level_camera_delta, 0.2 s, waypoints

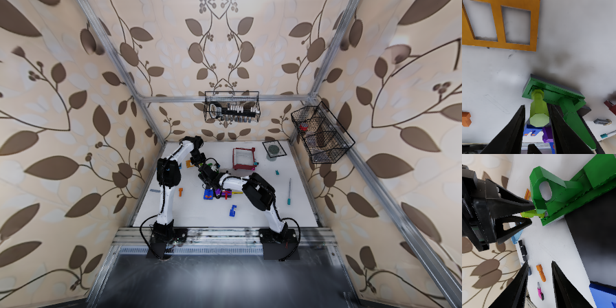R -209 800 478, -55 64 54, 55 76 -34, 34. L -232 826 577, 13 99 -6, 91 -9 41, 36. Camera 896, -2 77 64, 100 2 0

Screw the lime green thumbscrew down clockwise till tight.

R500500500500500500501 L500498506493500500501
